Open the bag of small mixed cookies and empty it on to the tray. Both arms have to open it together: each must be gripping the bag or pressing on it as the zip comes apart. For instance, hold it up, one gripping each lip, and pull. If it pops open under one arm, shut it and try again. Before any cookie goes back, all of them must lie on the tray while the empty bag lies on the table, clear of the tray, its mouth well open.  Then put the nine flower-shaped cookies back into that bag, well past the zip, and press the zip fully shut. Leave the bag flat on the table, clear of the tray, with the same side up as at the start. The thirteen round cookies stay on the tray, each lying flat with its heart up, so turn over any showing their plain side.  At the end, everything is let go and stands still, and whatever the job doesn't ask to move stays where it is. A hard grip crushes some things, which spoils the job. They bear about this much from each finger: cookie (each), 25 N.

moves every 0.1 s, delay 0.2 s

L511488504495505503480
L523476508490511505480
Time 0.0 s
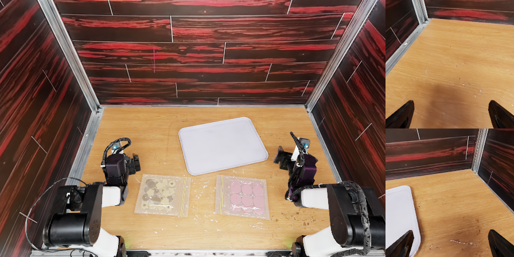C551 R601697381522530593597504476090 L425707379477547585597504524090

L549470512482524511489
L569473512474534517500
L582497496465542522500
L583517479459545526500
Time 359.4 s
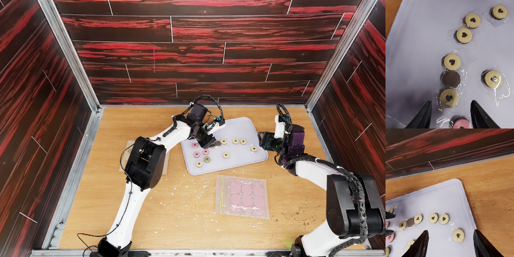C551 R575692397479549585595530506053 L523715403554580524543499409046

L501497501
L501497501
L501498501
L501498501
L501498501
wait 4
L510504505
L519508509
L523513511
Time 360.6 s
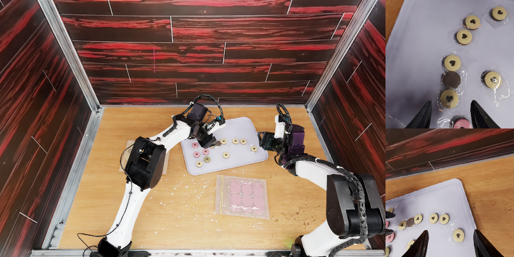C551 R575692397479549585595530506053 L523714404554580525542499409046

L522527505497500502500
L513537496494500504500
L504538494494500504500
L498536494495499504500
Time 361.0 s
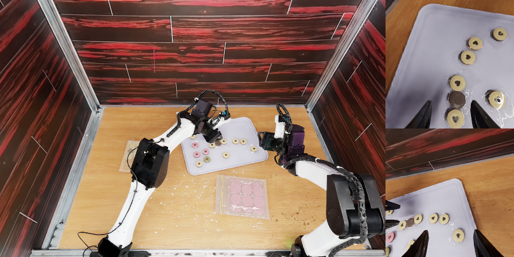C551 R575692397479549585595530506053 L530711409558577528542502409046

L497535497497499503500
L497536497497499503500
L497536497497499503500
L498531498497499503500
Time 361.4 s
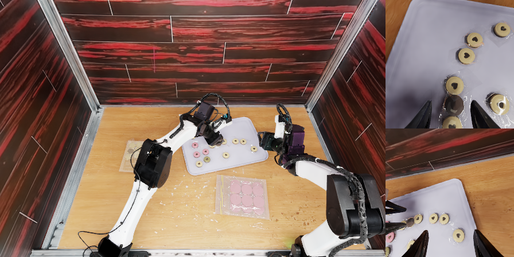C551 R575692397479549585595530506053 L531715408557578526541501409046

L498527498497499503500
L497524498498499503495
L498522498498498502495
L498521498498499502494
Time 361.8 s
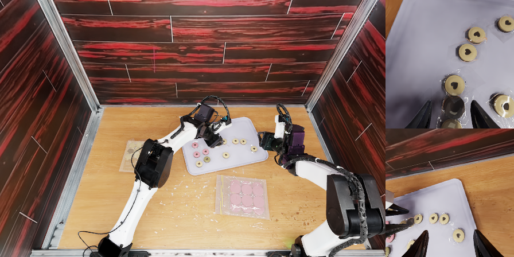C551 R575692397479549585595530506053 L531719408557578526541500409045

L497522497498499503494
L498519497498499503494
L498516497498499502494
L499509498499499501494
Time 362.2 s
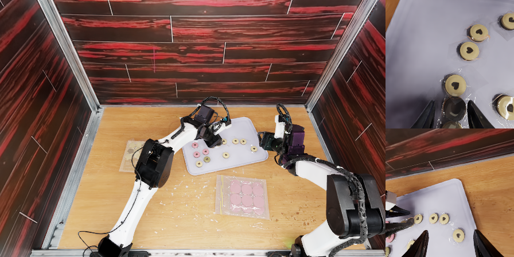C551 R575692397479549585595530506053 L531721408556579526542500409037

L499509497498500502494
L497509496498500502494
L497509496497500502494
L496508497497500502500
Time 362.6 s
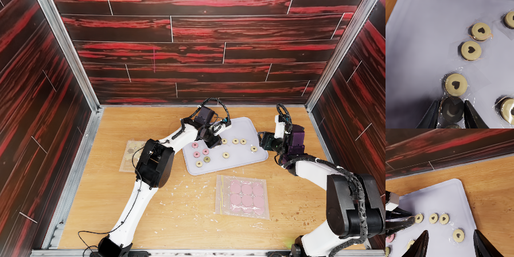C551 R575692397479549585595530506053 L531722408556578527542501409030

L496508497497500502500
L496508497497500502500
L496508497498500502500
L496508496498500502500
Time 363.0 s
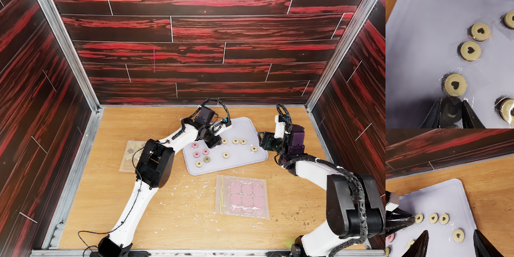C551 R575692397479549585595530506053 L531722408556578527542501409025

L496508497498500502500
L497507496497500502500
L497507497
L498506497
L498506497
L498506497
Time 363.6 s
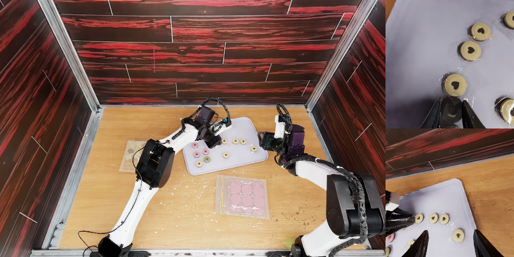C551 R575692397479549585595530506053 L531722408556578526542500409025

L498506497
L498506497
L499506497
L499506497
L499506497
L498506497
L498506497
L498506497499500501516
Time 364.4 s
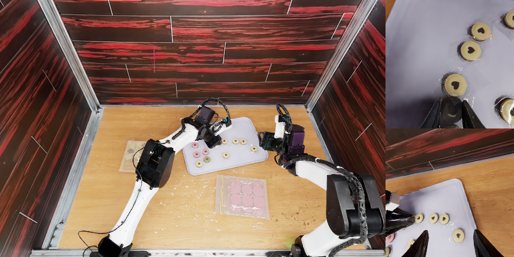C551 R575692397479549585595530506053 L531722408556579526542500409024

L498506497499500501516
L498507496498500501510
L500506494
L500506494
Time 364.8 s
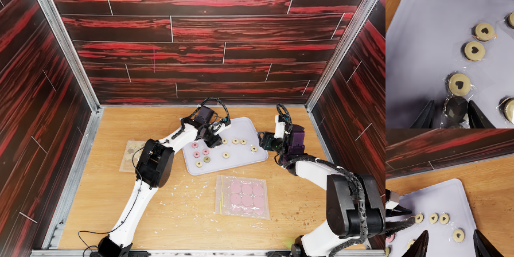C551 R575692397479549585595530506053 L531722409556578528543501410040

L500506493
L499496494
L499486494
L499476494
L500467495
L500462497501501499507
L500458501504501497507
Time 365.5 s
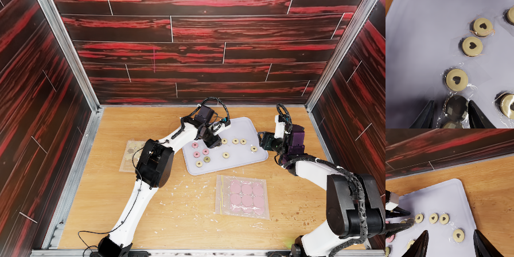C551 R575692397479549585595530506053 L529722407553581524543498410040

L503454506508501494500
L503452509510501493500
L503452509510500493500
L506451510510500493500
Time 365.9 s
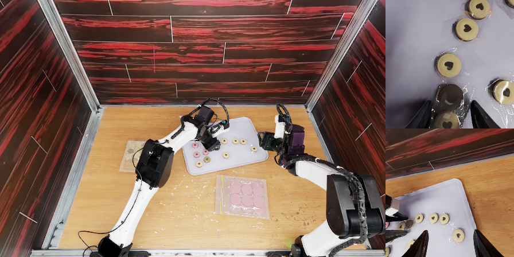C551 R575692397479549585595530506053 L527723404549585518543494410046

L508451512510500492500
L508451513510500492500
L508451513510500492500
L508451512510500492500
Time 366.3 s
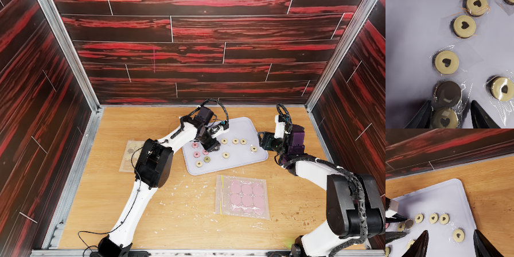C551 R575692397479549585595530506053 L526723403549585518542494410046

L508452511510500492500
L509453512510500492500
L509458513510501493500
L508470512508501494500
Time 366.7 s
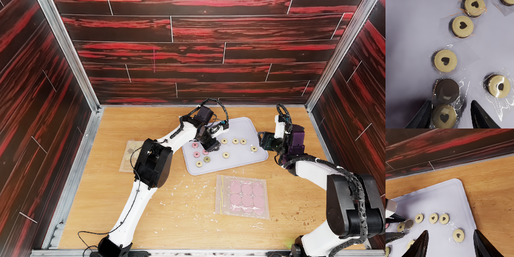C551 R575692397479549585595530506053 L526721402550585518542495410046

L506485508505501496500
L504495505502500498500
L502499502
hold
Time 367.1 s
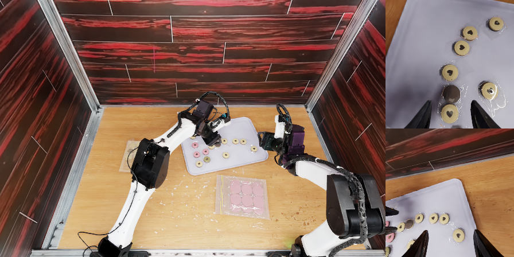C551 R575692397479549585595530506053 L528712405554581524542499409046

hold
L500502500
L500502500
L500503500
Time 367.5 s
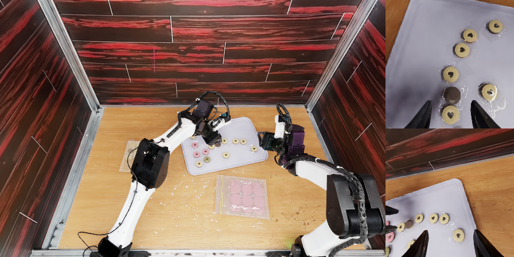C551 R575692397479549585595530506053 L528711405554580525542500409046

L500503500
L499504499
L499505499
L499505499
L499505499
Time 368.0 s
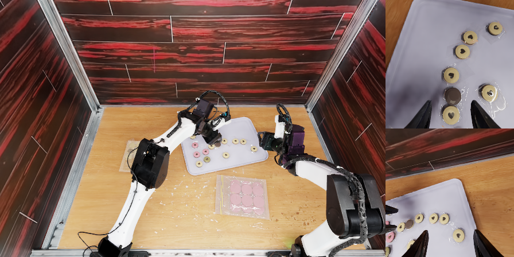C551 R575692397479549585595530506053 L529710406555580525542500409046

L503516499
L507527500
L506532500
L503538499
L500540497
L500538497
L501532498
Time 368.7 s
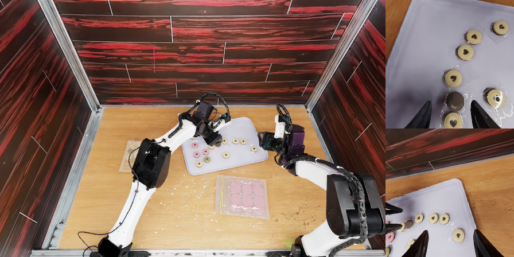C551 R575692397479549585595530506053 L529715407555579526543500410046

L501528498
L500523497
L500520496
L499519496498500502495
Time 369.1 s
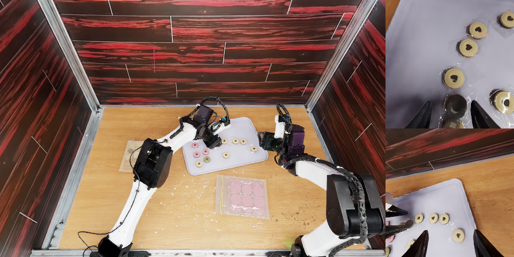C551 R575692397479549585595530506053 L530719407555579526543500410046

L499518496498500502495
L499519495498500502494
L499519495498500502494
L499517495498500502494
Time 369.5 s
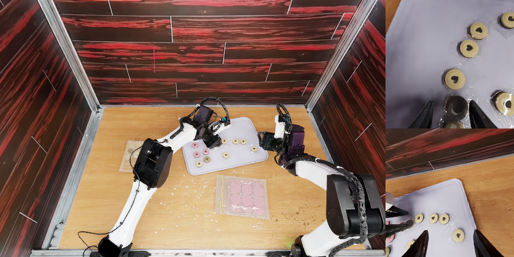C551 R575692397479549585595530506053 L530720407556579527543500410042

L500511497499500502494
L499510497499500502494
L498509497498500502494
L497509497498500502494
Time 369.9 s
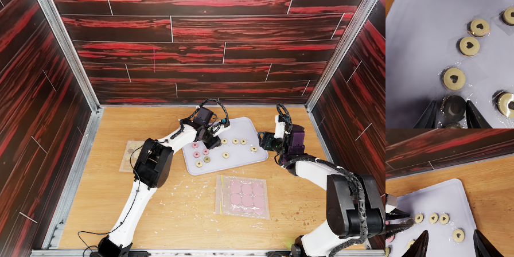C551 R575692397479549585595530506053 L530722407556579526543500409034

L497509497498500502494
L496509498498500502500
L496509498498500502500
L496508498498500502500
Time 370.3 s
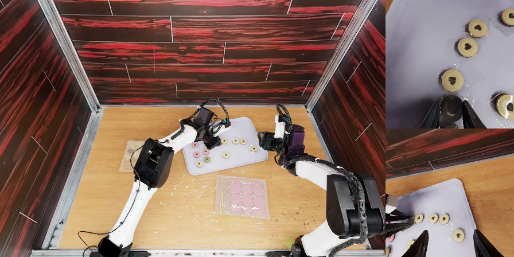C551 R575692397479549585595530506053 L531722407557578526542500409026

L496508497498500502500
L496508497
L496508497
L496508497
L497508497
L497508497
L497507497
L497508497
L497508497
L497507497
L497508497
L498507496
L498508496
L497508497
L497507497
L497508497498500502516
L497507497498500502516
L497507496498500502510
L499507493497501502500
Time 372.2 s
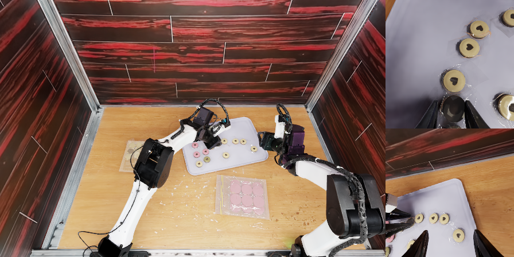C551 R575692397479549585595530506053 L530722408557578527543501409035

L499507493497501502500
L499507493497501502500
L499497493497501502500
L499487493497501502500
L499478493497501502500
L499468493
L498464494500501500506
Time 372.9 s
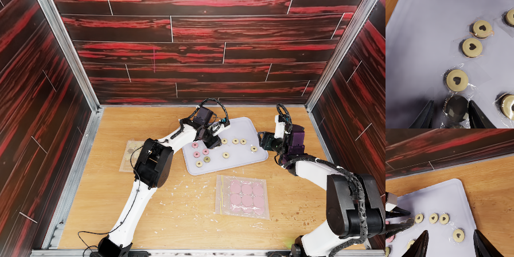C551 R575692397479549585595530506053 L530722408556579526543500410040

L498459497502501499506
L500457501505501496500
L501454505508501494500
L502453506509501493500
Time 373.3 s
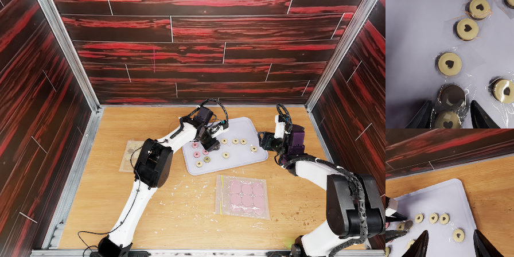C551 R575692397479549585595530506053 L526723403550584519543495410046

L503453506509501493500
L506453508509501493500
L507452509509501493500
L507453509508501493500
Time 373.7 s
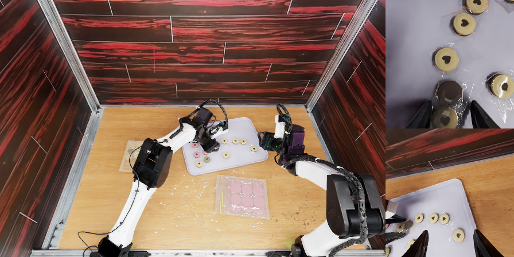C551 R575692397479549585595530506053 L525723402550585519543495410046

L507453509508501493500
L507453508508501493500
L508454509509501493500
L508459509508501494500
L506472507506501495500
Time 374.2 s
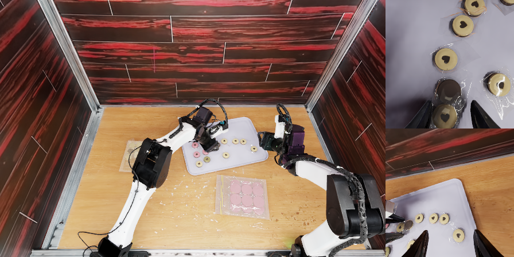C551 R575692397479549585595530506053 L525721402550584520542496410046

L505488505503500497500
L502501503
L501504502
L501504502
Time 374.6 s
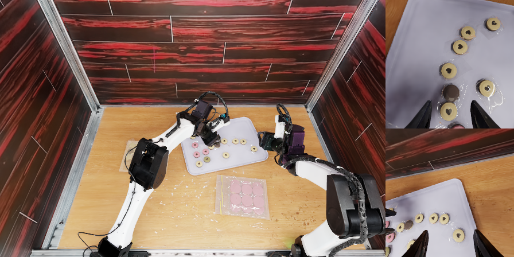C551 R575692397479549585595530506053 L527711404554580524542499409046

L501504502
L501505501
L500506500
L499507500
L499507499
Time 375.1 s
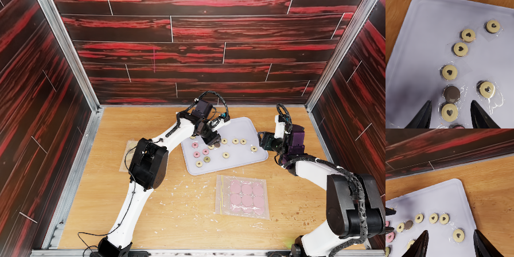C551 R575692397479549585595530506053 L528710405555580525542500409046

L499507499
L499507499
L504518500
L508528501
L507532501
L504529501
L503522500
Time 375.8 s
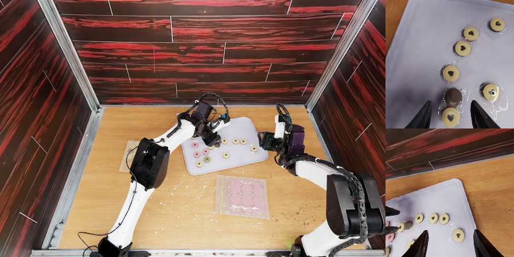C551 R575692397479549585595530506053 L528713405555580525542500409046

L502519499
L501519498
L500520496
L500516496
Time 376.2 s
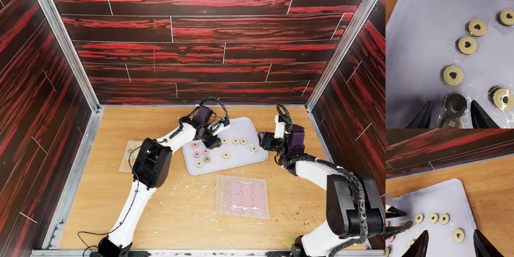C551 R575692397479549585595530506053 L529720406555579526543499410046

L500512496
L500509496499500501495
L500509496499500501495
L499509495499500502494
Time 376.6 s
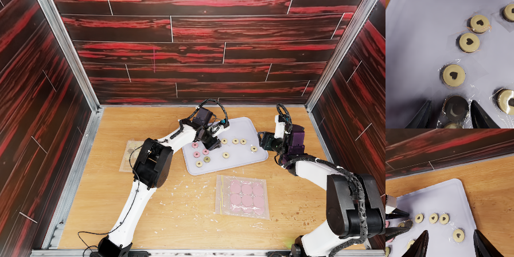C551 R575692397479549585595530506053 L529722406555579526543500410046

L499509495499500502494
L499508495499500502494
L500505497500500501494
L500502498500500501494
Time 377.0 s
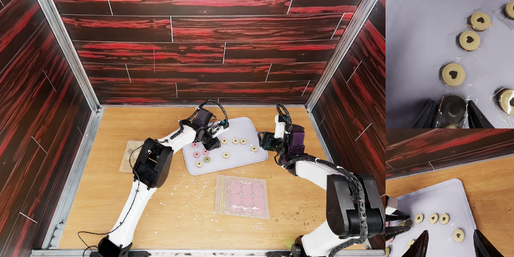C551 R575692397479549585595530506053 L529723406555579526543499410038

L500502498499500501494
L499502497499500502494
L499502496499501501494
L499502496499501501495
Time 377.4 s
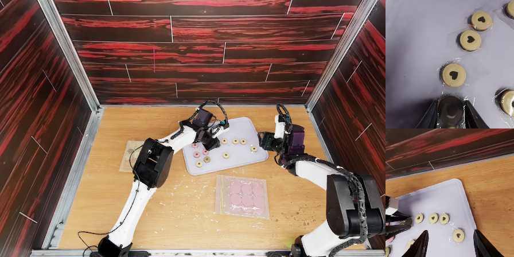C551 R575692397479549585595530506053 L529724406555579526543500410030

L499502496499501501495
L499502496498500501507
L499502496
L499502497
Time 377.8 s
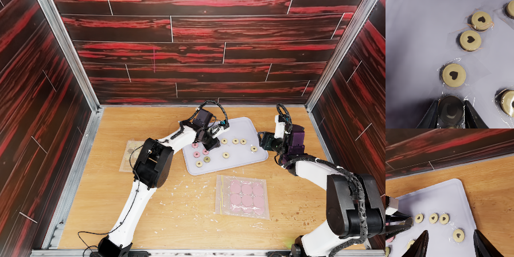C551 R575692397479549585595530506053 L529724406555579526543500410029

L499502497
L499502497
L499502497
L500501498
L500501498
L500501498
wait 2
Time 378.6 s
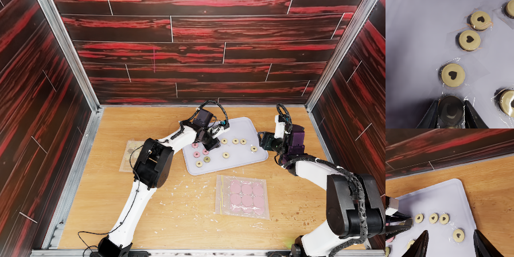C551 R575692397479549585595530506053 L529724406555579526543500410029

hold
hold
L499490501
L499479501
L500468501
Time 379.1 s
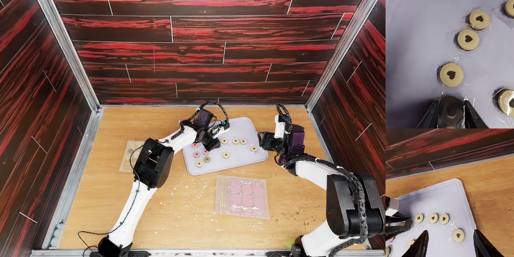C551 R575692397479549585595530506053 L529724406555580525543500409029

L501458504503500499500
L499446511501495493500
L497436516498489488500
L488432521488477480500
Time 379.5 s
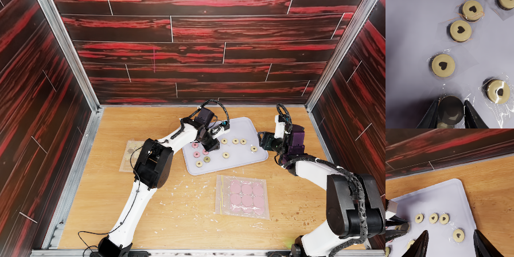C551 R575692397479549585595530506053 L528722402551584519543495410029

L481429523480467472500
L471435526472459468500
L468439526469456466500
L471451521466458465500
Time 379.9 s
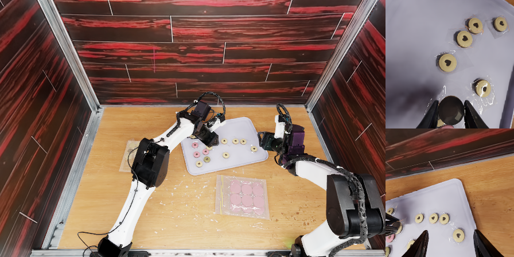C551 R575692397479549585595530506053 L526716402554583515555478420029

L475462518465460465500
R487495510503499504500 L477457518464462465500
R475491520506499508500 L476447519465463465500
R444483537513496517500 L473433520465465465500
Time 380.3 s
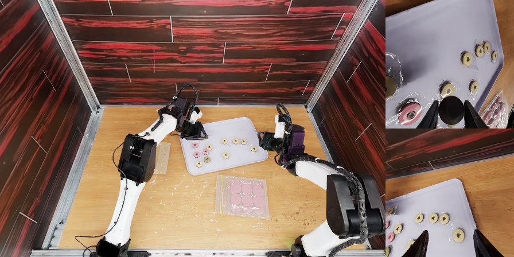C551 R575692398479549585595531506053 L512712406567573510573436477029

R418473551518494524500 L470426519465466466500
R399465550521492532500 L469424516464469466500
R393459543523491537500 L467428511462472467500
R393458525521490542500 L469434507464477469500
